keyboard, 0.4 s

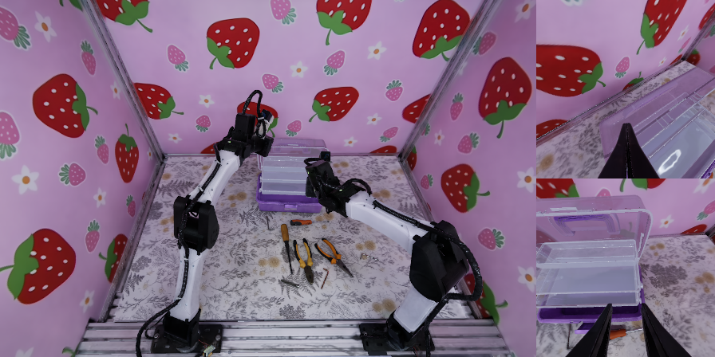R 171 696 560, 4 62 79, 100 3 -7, 38. L -3 644 714, 47 52 71, 83 0 -56, 0. Camera 880, 0 77 64, 100 1 0

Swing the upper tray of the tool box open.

R> d10 r4 w15 k1 x1
